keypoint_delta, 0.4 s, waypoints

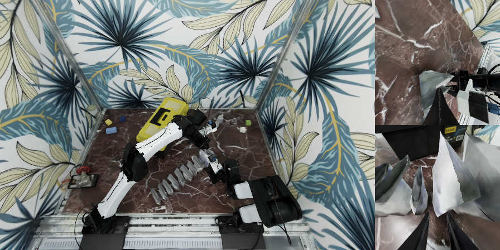R 119 857 386, -54 55 64, 77 1 63, 32. L 106 751 451, 57 82 -5, 51 -40 -76, 0. Camera 894, 0 78 62, 100 0 0

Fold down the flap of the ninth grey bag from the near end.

R491501513496495503503494508 L498506499497501496497501496
